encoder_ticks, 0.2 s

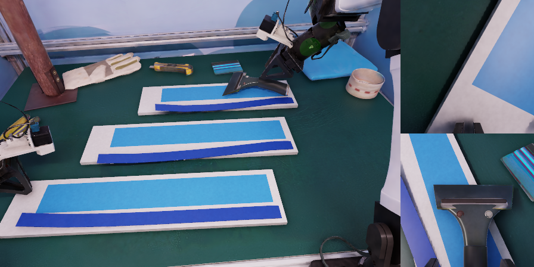R joints -6 128 104 -48 -42 -66, 499 -245 84, 28 64 -72, 91 -40 -1, 53. L joints 16 89 44 -51 16 76, 212 318 25, -1 -29 -96, -87 -47 15, 9. Camera -98 -37 462, 70 -2 -71, -6 -100 -3
1976,3507,3226,1503,1575,1292,53,2229,3056,2551,1467,2231,2918,9

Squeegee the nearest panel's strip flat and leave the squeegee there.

1966,3518,3224,1526,1539,1291,54,2229,3056,2550,1468,2231,2918,8
